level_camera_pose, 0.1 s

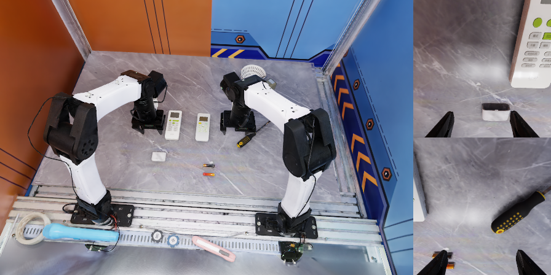R 117 749 461, -1 100 3, 100 1 -3, 74. L -194 770 474, -1 100 -7, 100 1 -4, 62. Camera 842, 1 86 50, 100 -1 0
R529687365499600503600501497074 L452692368499600493600501496062

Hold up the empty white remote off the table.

R520688372500600504600500494075 L445688363500600498600500495056
